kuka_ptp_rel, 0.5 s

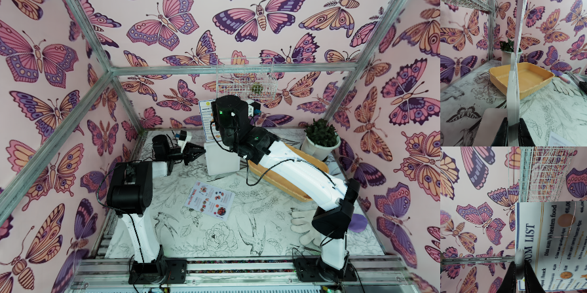R joints 52 117 126 -17 41 91, 441 70 442, 98 17 -10, -9 -8 -99, 8. L joints 1 118 63 47 82 -1, 434 147 187, 16 -99 0, -97 -16 16, 13. Camera -49 69 799, 63 0 -77, -1 -100 -1

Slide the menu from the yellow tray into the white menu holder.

R: PTP_REL {A1 0.00, A2 0.10, A3 0.23, A4 -0.17, A5 0.02, A6 0.01}
R: GRIP(0.0)
L: PTP_REL {A1 0.01, A2 -0.17, A3 0.80, A4 -3.40, A5 0.15, A6 2.22}
L: GRIP(0.0)
